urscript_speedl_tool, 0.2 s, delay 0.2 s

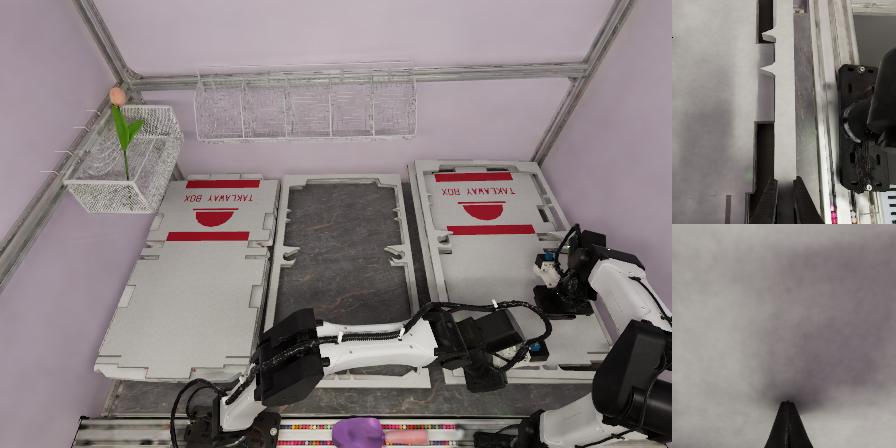R 458 793 331, 0 100 4, 100 0 -1, 0. L 294 753 194, 60 80 -5, -2 -5 -100, 12. Camera 876, -3 79 61, 100 3 0

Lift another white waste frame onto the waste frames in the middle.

speedl(in_tool([0.000, 0.000, 0.000, 0.00, 0.00, 0.00]), a=5) # right
rq_move(255) # right
speedl(in_tool([0.001, -0.001, -0.002, 0.00, 0.00, 0.00]), a=5) # left
rq_move(255) # left
